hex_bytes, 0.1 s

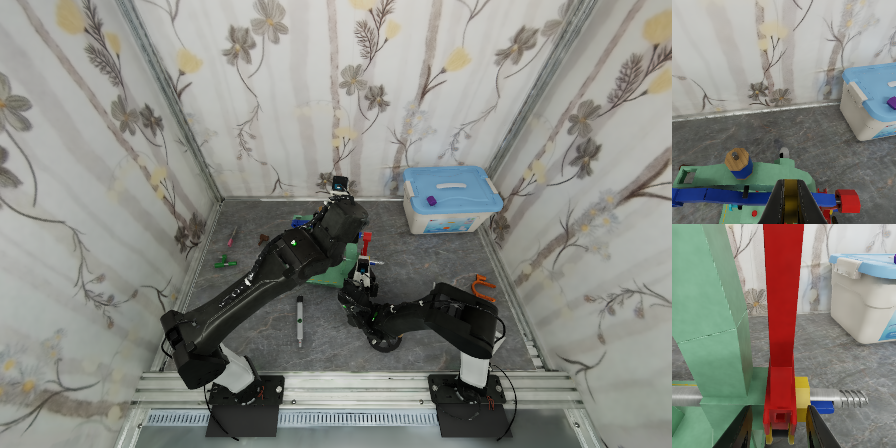R 84 769 448, 13 14 98, 99 -1 -13, 36. L 11 507 450, 14 40 91, 99 0 -15, 10. Camera 897, 0 78 63, 100 0 0

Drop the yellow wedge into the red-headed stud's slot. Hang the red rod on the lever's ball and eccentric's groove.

8008008008008008009E3800800800800800800FFF
